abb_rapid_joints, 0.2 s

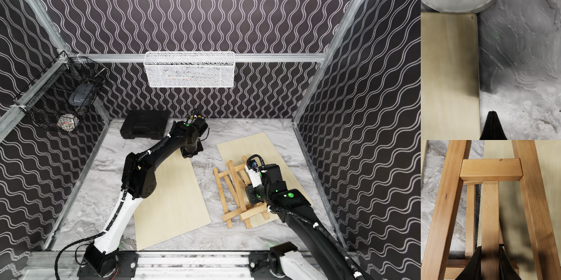R joints 15 56 37 -37 -3 -4, 249 -226 114, 53 21 -82, 35 -94 -1, 19. L joints -33 148 139 -70 -9 -53, 465 32 38, 24 4 -97, 34 -94 4, 0. Camera -56 -62 800, 63 0 -78, 0 -100 0
T_ROB_R: MoveAbsJ [15.5,55.6,37.3,-37.2,-3.0,-4.5], vmax, fine, tool0;
T_ROB_R: g_MoveTo 18.5;
T_ROB_L: MoveAbsJ [-33.4,148.1,138.8,-70.3,-9.4,-52.8], vmax, fine, tool0;
T_ROB_L: g_MoveTo 0.0;

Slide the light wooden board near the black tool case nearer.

T_ROB_R: g_MoveTo 3.9;
T_ROB_L: MoveAbsJ [-33.4,148.3,138.4,-70.1,-9.2,-52.7], vmax, fine, tool0;
